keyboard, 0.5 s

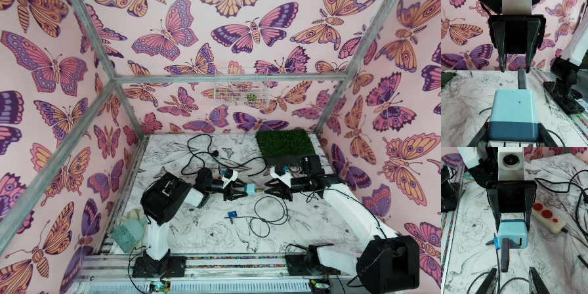R 190 672 362, -87 47 15, 21 8 98, 30. L 104 712 376, 99 -3 -16, -16 -8 -98, 40. Camera 871, 0 75 66, 100 0 0

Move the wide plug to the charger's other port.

L> x40
